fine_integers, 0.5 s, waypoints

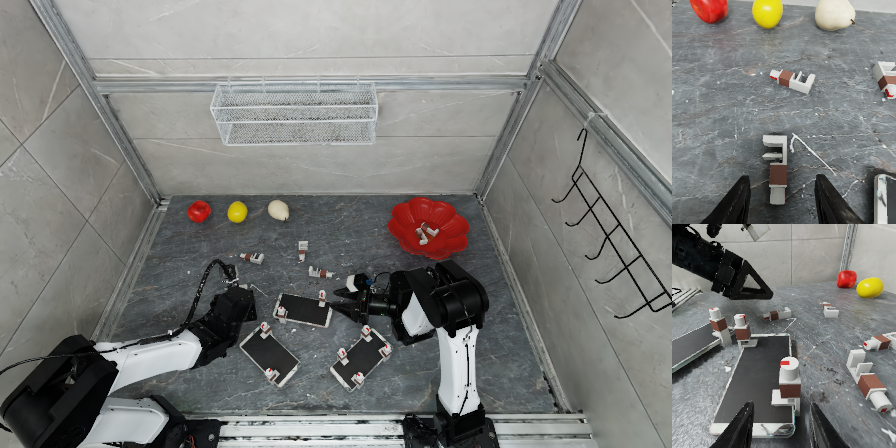R 308 -59 54, 19 97 -14, 98 -20 -4, 39. L 318 198 71, 82 10 -56, 13 -99 2, 44. Camera -122 -57 879, 65 0 -76, -1 -100 0
30765,-5925,5429,-14798,-11635,-12444,3928,31781,19800,7113,-27326,-2002,-14499,4363

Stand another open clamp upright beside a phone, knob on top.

31073,-6354,5854,-14571,-11831,-13127,3970,30749,20073,5294,-27692,-1641,-13697,4414
